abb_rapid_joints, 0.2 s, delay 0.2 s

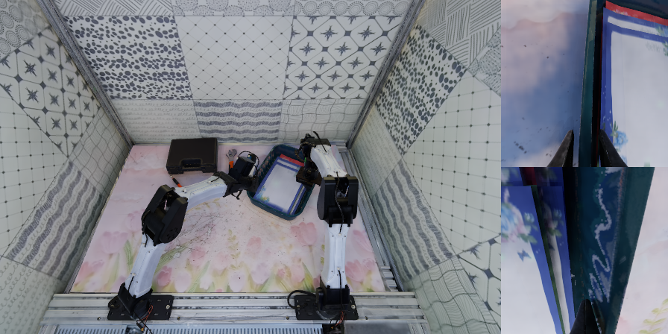R joints 1 132 117 -79 5 30, 433 -308 56, -10 -9 -99, -48 -87 13, 0. L joints -40 132 101 -16 -3 -18, 471 -72 54, 54 -41 -74, -40 -89 19, 22. Camera -110 -59 890, 62 0 -78, 0 -100 0
T_ROB_R: MoveAbsJ [0.8,132.1,117.1,-79.1,5.5,30.2], vmax, fine, tool0;
T_ROB_R: g_MoveTo 0.0;
T_ROB_L: MoveAbsJ [-39.7,131.9,101.0,-15.6,-3.5,-17.8], vmax, fine, tool0;
T_ROB_L: g_MoveTo 21.8;

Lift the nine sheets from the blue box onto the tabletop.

T_ROB_R: MoveAbsJ [1.6,134.5,114.9,-74.2,7.8,30.9], vmax, fine, tool0;
T_ROB_L: MoveAbsJ [-39.4,131.3,100.8,-13.8,-3.8,-17.8], vmax, fine, tool0;
T_ROB_L: g_MoveTo 7.5;
